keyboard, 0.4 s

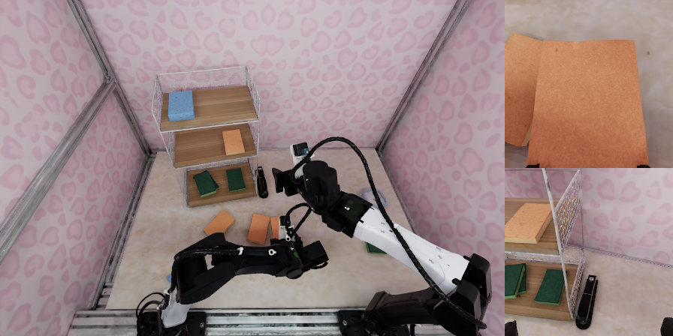R 107 570 478, -32 33 89, 94 1 34, 92. L 101 827 359, -4 68 73, 100 -2 8, 54. Camera 894, -1 77 64, 100 1 0

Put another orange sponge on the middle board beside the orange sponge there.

R> d44 r9 s21 q2 L> d6 f19 s1 e1 x41
